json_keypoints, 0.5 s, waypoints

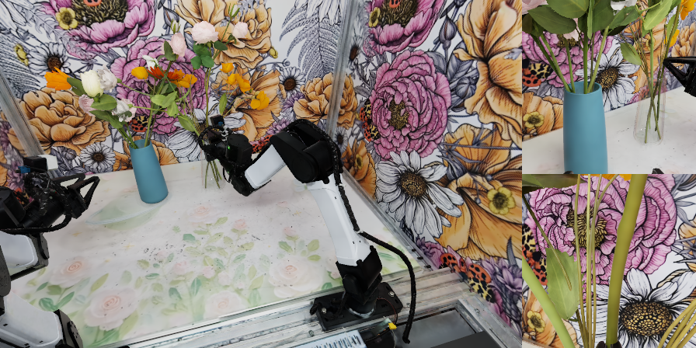R 532 -28 240, 92 32 24, 31 -95 8, 4. L 338 286 244, 82 -57 8, -58 -82 2, 45. Camera -284 7 633, 80 -20 -57, -25 -97 0
{"right": {"points": [422.2, -65.8, 211.5, 528.6, -16.1, 238.8, 536.1, -39.3, 240.7]}, "left": {"points": [240.5, 354.8, 234.7, 319.8, 259.6, 244.3, 357.1, 312.6, 243.3]}}

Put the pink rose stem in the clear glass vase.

{"right": {"points": [420.3, -70.3, 203.5, 527.2, -22.5, 231.3, 533.4, -41.5, 232.9]}, "left": {"points": [240.4, 354.8, 234.8, 319.6, 259.4, 244.4, 357.1, 312.9, 243.3]}}
